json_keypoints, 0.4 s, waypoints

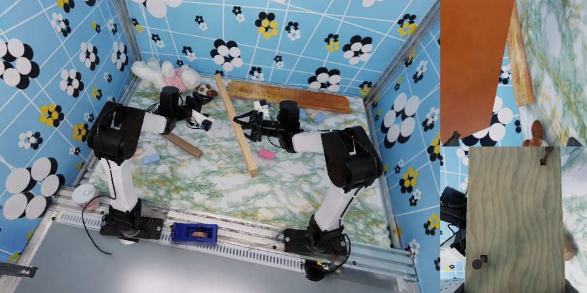R 354 -27 158, 19 96 -19, 7 -21 -98, 65. L 458 96 126, 59 -74 -33, -30 18 -94, 77. Camera -193 13 851, 54 2 -84, 8 -100 2
{"right": {"points": [331.8, -142.6, 181.0, 350.9, -18.1, 199.8, 357.3, -35.7, 116.7]}, "left": {"points": [387.1, 184.7, 165.4, 443.5, 104.6, 80.9, 472.4, 87.6, 171.8]}}

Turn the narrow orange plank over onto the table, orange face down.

{"right": {"points": [328.6, -133.3, 206.7, 345.8, -9.6, 196.3, 357.7, -38.0, 130.7]}, "left": {"points": [391.8, 198.8, 160.8, 437.5, 148.5, 53.8, 483.2, 123.2, 116.1]}}
